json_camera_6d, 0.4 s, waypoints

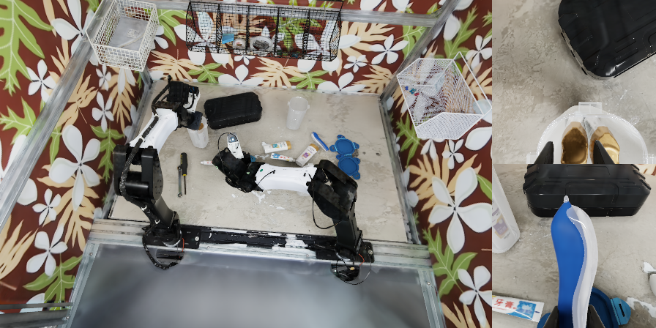R -43 -41 971, -13 -49 87, 98 -17 5, 22. L -203 -168 994, 11 -6 99, 96 26 -9, 30. Camera 944, 2 -47 -88
{"right": {"position": [-0.043, -0.041, 0.971], "rotation": [-0.127, -0.857, -0.499, 0.984, -0.172, 0.046], "gripper": 0.022}, "left": {"position": [-0.203, -0.168, 0.994], "rotation": [0.256, -0.963, -0.081, 0.961, 0.263, -0.087], "gripper": 0.030}}

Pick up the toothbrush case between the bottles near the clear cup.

{"right": {"position": [-0.112, -0.090, 0.932], "rotation": [-0.361, -0.390, -0.847, 0.907, -0.357, -0.222], "gripper": 0.017}, "left": {"position": [-0.202, -0.171, 0.958], "rotation": [0.238, -0.971, -0.038, 0.965, 0.240, -0.102], "gripper": 0.030}}
